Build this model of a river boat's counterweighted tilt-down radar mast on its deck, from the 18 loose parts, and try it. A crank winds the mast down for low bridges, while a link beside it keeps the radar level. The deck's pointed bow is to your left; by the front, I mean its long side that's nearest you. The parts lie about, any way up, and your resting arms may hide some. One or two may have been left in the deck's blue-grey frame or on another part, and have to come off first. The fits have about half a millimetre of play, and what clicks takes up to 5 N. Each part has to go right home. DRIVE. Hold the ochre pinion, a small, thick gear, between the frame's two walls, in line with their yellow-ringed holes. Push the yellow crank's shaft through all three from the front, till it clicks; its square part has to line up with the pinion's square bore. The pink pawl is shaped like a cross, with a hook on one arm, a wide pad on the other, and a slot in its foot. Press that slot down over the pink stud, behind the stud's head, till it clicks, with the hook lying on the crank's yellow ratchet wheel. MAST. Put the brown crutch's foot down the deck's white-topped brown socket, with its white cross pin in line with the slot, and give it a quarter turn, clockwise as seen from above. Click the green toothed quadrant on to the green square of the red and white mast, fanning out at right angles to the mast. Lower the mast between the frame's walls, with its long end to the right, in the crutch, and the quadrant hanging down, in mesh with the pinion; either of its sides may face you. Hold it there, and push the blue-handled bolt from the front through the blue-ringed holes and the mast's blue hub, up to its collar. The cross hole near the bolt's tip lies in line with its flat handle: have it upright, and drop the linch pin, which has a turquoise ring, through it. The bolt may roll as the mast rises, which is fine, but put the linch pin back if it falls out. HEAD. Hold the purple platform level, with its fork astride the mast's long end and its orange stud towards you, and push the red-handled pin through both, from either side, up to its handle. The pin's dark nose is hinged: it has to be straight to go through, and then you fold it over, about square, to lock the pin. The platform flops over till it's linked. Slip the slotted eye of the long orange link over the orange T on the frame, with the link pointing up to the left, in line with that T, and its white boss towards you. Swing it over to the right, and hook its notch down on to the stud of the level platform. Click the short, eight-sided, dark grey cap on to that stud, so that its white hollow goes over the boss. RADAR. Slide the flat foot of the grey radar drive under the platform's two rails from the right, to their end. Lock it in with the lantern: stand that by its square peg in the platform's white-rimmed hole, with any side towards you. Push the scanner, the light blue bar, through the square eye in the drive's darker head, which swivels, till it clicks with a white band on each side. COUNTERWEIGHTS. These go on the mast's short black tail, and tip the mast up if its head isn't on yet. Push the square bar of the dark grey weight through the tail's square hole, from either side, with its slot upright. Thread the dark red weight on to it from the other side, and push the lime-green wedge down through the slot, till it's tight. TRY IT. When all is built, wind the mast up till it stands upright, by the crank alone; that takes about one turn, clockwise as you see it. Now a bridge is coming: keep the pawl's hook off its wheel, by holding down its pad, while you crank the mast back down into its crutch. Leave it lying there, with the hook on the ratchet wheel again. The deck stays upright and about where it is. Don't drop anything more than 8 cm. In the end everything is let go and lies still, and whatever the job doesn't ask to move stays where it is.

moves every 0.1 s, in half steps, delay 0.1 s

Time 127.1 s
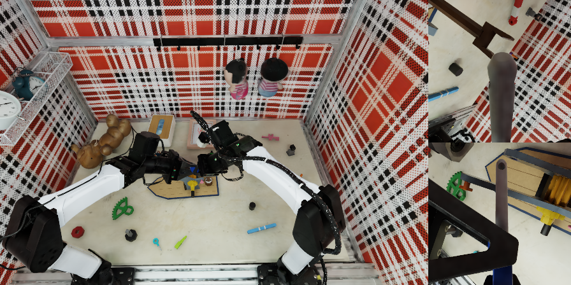C550 R485670355436576511573555541010 L484669359583551523531424557023

L500498500500500500519
R491488505495508507491 L501496504
R486482509498508510491 L499496506
R486482509498508510491 L499496506
